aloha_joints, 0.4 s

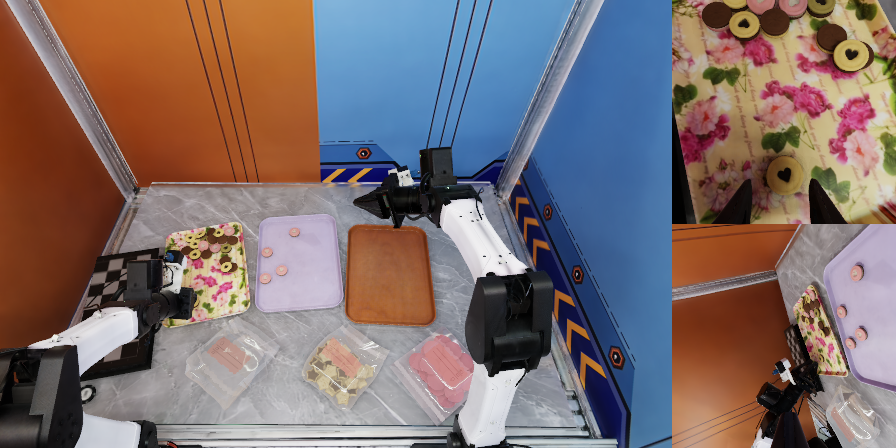R joints 7 108 95 -31 -56 58, 457 -114 258, 32 87 -38, -23 -32 -92, 0. L joints 2 82 36 -8 5 6, 343 303 49, 60 -6 -80, -10 -100 1, 37. Camera -128 -62 881, 64 0 -77, 0 -100 -1
[0.039, 1.433, 0.635, -0.131, 0.093, 0.101, 0.40, 0.115, 1.886, 1.661, -0.542, -0.974, 1.018, 0.00]

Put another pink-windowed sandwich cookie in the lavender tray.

[0.009, 1.525, 0.836, -0.252, 0.069, 0.077, 0.40, 0.115, 1.886, 1.661, -0.542, -0.974, 1.018, 0.00]
